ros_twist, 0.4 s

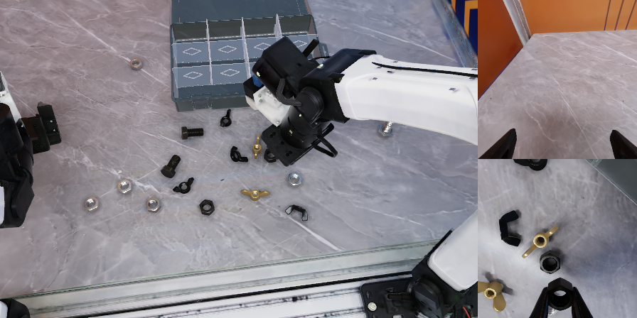R 272 -127 48, 22 11 -97, 54 -84 3, 23. L 385 332 78, 89 25 -37, 22 -97 -13, 95. Camera -101 6 706, 48 -7 -87, -14 -99 0

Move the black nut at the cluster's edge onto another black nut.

right_twist: {linear: {x: 0.005, y: 0.006, z: -0.019}, angular: {x: 0.00, y: -0.01, z: 0.18}}
right_gripper: {position: 0.019}
left_twist: {linear: {x: 0.000, y: 0.000, z: 0.000}, angular: {x: 0.00, y: 0.00, z: 0.00}}
left_gripper: {position: 0.095}
